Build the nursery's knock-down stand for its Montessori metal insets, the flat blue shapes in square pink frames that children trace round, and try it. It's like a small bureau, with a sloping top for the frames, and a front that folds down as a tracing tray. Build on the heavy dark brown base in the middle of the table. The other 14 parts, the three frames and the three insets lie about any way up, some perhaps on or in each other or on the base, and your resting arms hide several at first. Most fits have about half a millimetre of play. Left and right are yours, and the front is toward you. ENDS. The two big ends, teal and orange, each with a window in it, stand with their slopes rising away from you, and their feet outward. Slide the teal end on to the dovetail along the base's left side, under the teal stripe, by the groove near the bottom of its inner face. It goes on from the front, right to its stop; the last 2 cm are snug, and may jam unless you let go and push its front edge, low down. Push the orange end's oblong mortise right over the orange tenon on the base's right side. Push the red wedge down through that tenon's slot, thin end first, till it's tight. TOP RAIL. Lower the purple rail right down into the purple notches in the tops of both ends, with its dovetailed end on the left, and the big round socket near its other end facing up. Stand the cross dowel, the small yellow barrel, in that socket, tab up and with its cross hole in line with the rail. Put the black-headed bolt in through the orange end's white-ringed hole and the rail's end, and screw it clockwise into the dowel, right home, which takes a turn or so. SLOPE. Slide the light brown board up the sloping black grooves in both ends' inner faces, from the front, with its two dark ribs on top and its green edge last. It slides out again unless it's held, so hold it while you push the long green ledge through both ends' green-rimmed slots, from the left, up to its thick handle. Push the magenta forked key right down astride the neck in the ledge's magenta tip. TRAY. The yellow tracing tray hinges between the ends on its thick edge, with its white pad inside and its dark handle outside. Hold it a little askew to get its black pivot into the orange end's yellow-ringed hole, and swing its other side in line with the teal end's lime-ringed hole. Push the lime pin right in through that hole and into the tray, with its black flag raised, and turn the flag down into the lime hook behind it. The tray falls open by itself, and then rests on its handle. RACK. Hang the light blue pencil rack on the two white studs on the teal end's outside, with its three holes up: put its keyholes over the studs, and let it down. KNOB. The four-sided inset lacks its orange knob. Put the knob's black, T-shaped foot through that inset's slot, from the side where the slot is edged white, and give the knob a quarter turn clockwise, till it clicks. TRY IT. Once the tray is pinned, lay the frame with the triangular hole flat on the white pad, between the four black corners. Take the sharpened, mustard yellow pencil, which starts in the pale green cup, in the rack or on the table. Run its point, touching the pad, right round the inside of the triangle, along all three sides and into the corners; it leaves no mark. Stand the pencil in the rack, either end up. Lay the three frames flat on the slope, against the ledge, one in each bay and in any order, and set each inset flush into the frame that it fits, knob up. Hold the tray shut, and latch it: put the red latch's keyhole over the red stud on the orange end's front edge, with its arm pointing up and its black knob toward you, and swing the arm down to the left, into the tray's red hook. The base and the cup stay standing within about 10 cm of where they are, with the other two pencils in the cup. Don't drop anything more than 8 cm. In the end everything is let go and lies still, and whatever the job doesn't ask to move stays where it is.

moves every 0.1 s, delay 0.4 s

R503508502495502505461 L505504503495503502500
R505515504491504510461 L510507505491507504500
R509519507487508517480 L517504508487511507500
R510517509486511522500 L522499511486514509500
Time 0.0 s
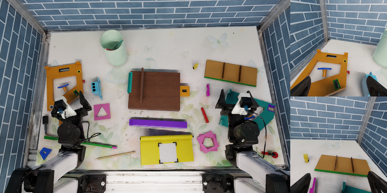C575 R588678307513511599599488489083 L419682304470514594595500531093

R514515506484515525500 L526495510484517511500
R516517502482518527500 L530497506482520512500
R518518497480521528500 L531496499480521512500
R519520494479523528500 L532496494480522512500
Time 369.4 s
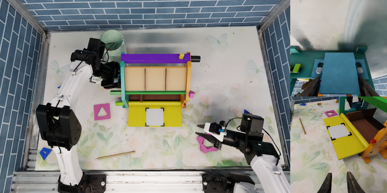C575 R550687267416547528532500595024 L469695325550587499504499600062

L460475454526538506500
L463483452527540506500
L469491453527543507500
L472496455528545508500
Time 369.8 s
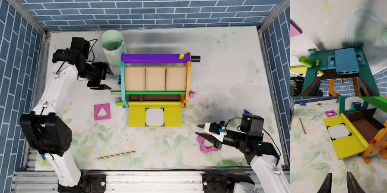C575 R550687267416547528532500595024 L456686318548588502520487597062

L479500463528547508500
L483504468528549509500
L488507476527550508500
L491510480526551508500
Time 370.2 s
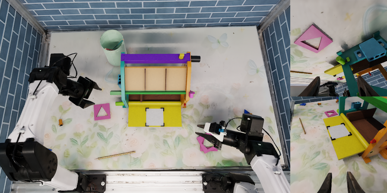C575 R550687267416547528532500595024 L445683299545589502554471579062

L494511488525552508500
L497512492524552508500
L500512497523553507500
L501512500522553507500
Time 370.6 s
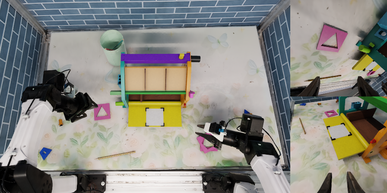C575 R550687267416547528532500595024 L441687285540591499586462533062

L504511502522554506500
L504511504521553505500
L504509506521553504500
L504508508522553503500
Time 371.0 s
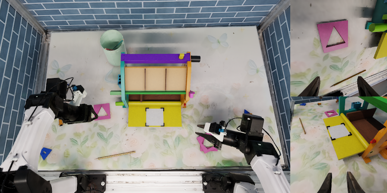C575 R550687267416547528532500595024 L440692281536593496593464489062

L504506511523552503500
L505505513523552502500
L506501517524549502500
L507499520524546501500
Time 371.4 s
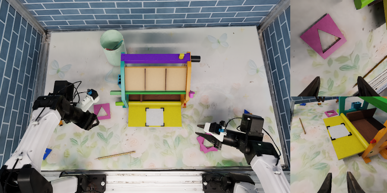C575 R550687267416547528532500595024 L441696279530595494576472441062

L507498519521538501500
L507498518519531501500
L507500516515523501500
L507502514512516500500
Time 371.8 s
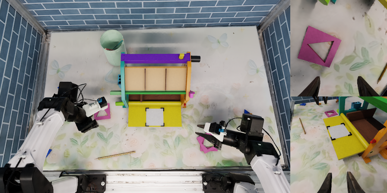C575 R550687267416547528532500595024 L442698281527596496541485410062

L506503512509510500500
L506505510507506499500
L506506508505504499500
L507506507504503499500
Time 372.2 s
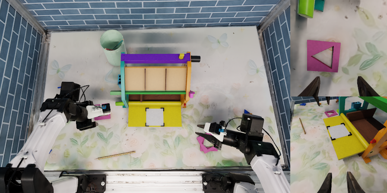C575 R550687267416547528532500595024 L443700283526597501516497401062

L507504507504502499500
L506503507503502499500
L505501507503502499500
L505501507503502499500
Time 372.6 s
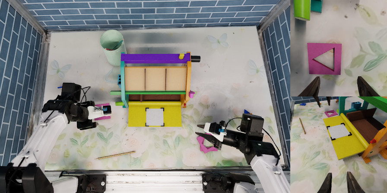C575 R550687267416547528532500595024 L443701283526597502514499401062

L505500506503501499500
L505500506503501499500
L504500505
L503501503
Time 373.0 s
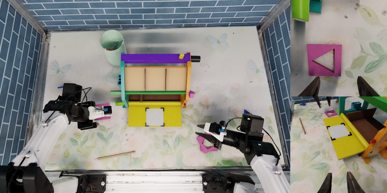C575 R550687267416547528532500595024 L443702284526597503513499401062

L502501502
hold
hold
hold
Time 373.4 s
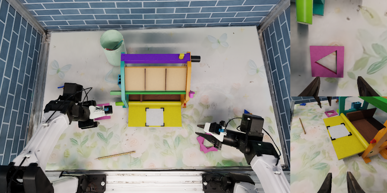C575 R550687267416547528532500595024 L444702285526596505512502401062

hold
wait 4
L501503499499500500479
L502506499499501500479
L502509498499501500489
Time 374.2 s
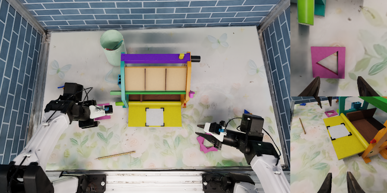C575 R550687267416547528532500595024 L444702285526596505512502401062

L502510499499500500500
L502509500499500500500
L502508502
L502509502
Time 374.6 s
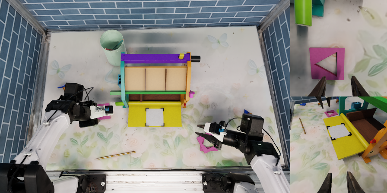C575 R550687267416547528532500595024 L445704285526596504511501401042

L502509502
L502510502
L502509503
L501509503
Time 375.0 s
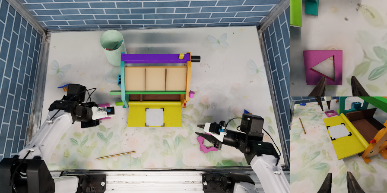C575 R550687267416547528532500595024 L445707284526596502511499401042

L502509503
L501508503500499499500
L501507502
L501504502
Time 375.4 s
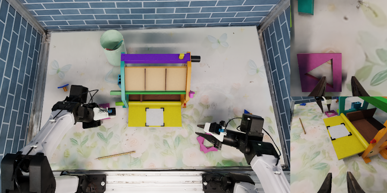C575 R550687267416547528532500595024 L446710284526596502510499401042

L500502502
L500501502
hold
hold
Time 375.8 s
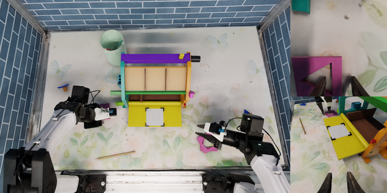C575 R550687267416547528532500595024 L447713284527596501510498401042

hold
hold
L499500500500500501460
L499500500500500501460
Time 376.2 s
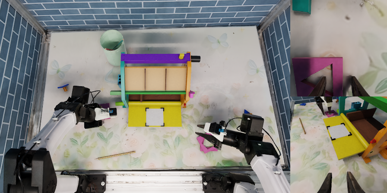C575 R550687267416547528532500595024 L447713284527596502510499401042

L499500500500500501481
L499500500500500501485
L499500500500500501485
L499500500500500501485
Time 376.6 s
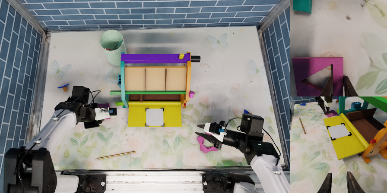C575 R550687267416547528532500595024 L447713284527596502511499401016

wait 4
L501484499499500500490
L503468498499499499490
L509454483495498497490
L515445471494497495490
L526448457492498494490
L536455449489498493490
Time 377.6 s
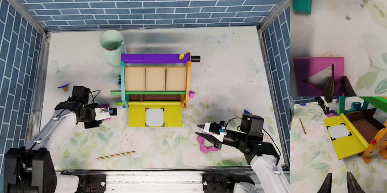C575 R550687267416547528532500595024 L447710283527596499511496401016

L549467462491501493490
L557477477494502494490
L565481495499503495490
L569481508502502495490
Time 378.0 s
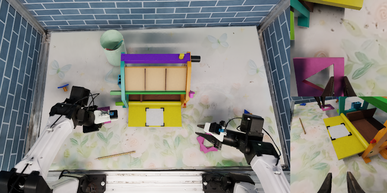C575 R550687267416547528532500595024 L453697274529596496511493401016

L572483519505501497490
L574485525507500498490
L572489528509499499490
L568492529510498500490
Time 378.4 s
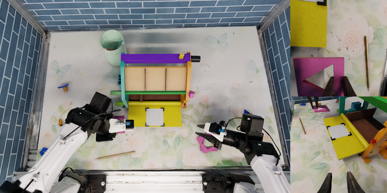C575 R550687267416547528532500595024 L472693267529595488502487401016

L556495525510497500490
L548497522509497499490
L532500517508497498490
L523502515507498497490
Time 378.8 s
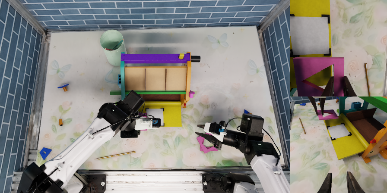C575 R550687267416547528532500595024 L498691272527596492496492400016

L514503513505498497490
L510503512504499497490
L507504510504499497490
L505504508503499498490
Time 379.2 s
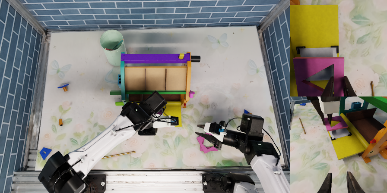C575 R550687267416547528532500595024 L507694274526597496497496400016

L504502507503499498490
L504501506503500498490
L504500506503500498490
L504499506502500498490
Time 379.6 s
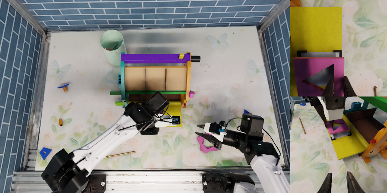C575 R550687267416547528532500595024 L508696275526596497498497400016

L504498506502500498490
L504498506502500498490
L504498506
L503498505
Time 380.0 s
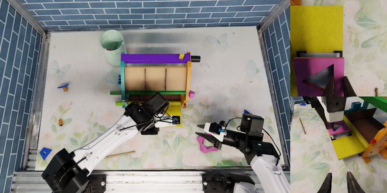C575 R550687267416547528532500595024 L508696275526597497498498400016

L502499504
L501498503
L501498502
L501498501
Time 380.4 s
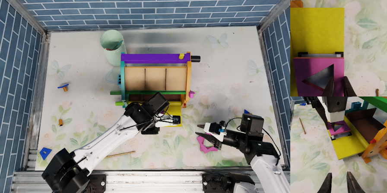C575 R550687267416547528532500595024 L509696276527596498498499400016

L501498501
L501498501
L501498501
hold
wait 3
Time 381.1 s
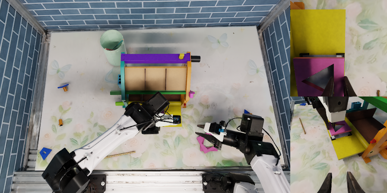C575 R550687267416547528532500595024 L509696276528596499498499400016

L498506500
L496512500499499501490
L496512500
L495511499
L494509498
L494508498
L495506498
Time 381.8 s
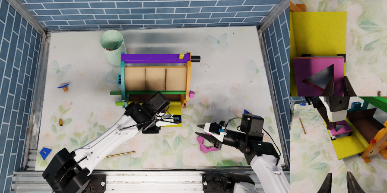C575 R550687267416547528532500595024 L510697277528596499498500400016

L497503500
hold
hold
hold
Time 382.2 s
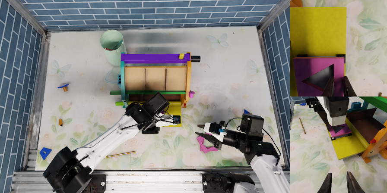C575 R550687267416547528532500595024 L509699276527596498498498400016

hold
hold
L499502499
L499504499
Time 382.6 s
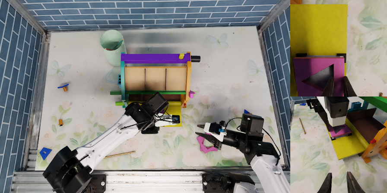C575 R550687267416547528532500595024 L509699276527596498499499400016

L500506499
L501506500
L501506501
L501508500
L500508499
L500507499
L500505499
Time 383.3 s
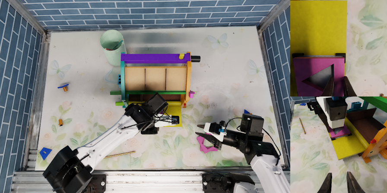C575 R550687267416547528532500595024 L508700276527596499499499400016

L500500500
hold
hold
hold
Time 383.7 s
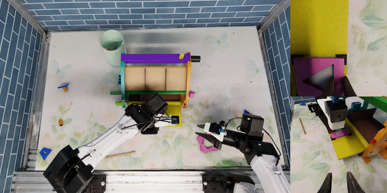C575 R550687267416547528532500595024 L508701276527596499499499400016

L500500500500500500514
L500500500500500500511
L500500500500500500509
hold
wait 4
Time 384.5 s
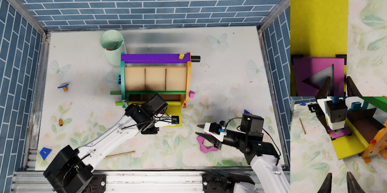C575 R550687267416547528532500595024 L508701276527596499499499400027

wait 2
L495484502501500500506
L489468503501500500506
L473466493499497505500
L460466481498494509500
L450478463498494514500
L443493451496494518500
L437506446495493521500
L437508447496493521500
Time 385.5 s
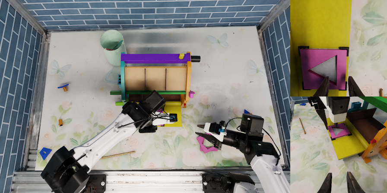C575 R550687267416547528532500595024 L503695277524597499502498400032

L436506450498493521500
L436503451500493520500
L438502454501493520500
L440503456501494519500
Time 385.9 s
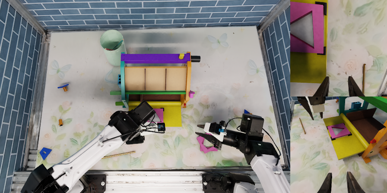C575 R550687267416547528532500595024 L486695263507600495509495401032

L450504464501495516500
L457504471501496514500
L470506481502498510500
L478508487502499507500
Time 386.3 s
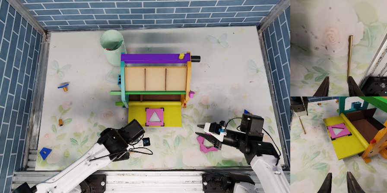C575 R550687267416547528532500595024 L467698247488599494516496401032

L485508491501500505500
L490508495
L494506497
L494506497
